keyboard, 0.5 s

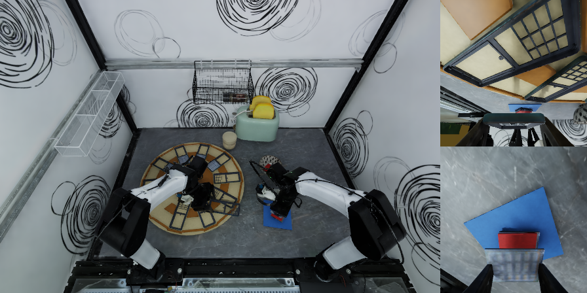R 246 821 341, 0 100 -1, 55 1 84, 51. L -37 795 351, 47 88 -8, 16 1 99, 54. Camera 885, 0 77 64, 100 0 0

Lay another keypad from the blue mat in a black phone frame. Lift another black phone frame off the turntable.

R> a40 r21 s1 e11 x5 L> x11
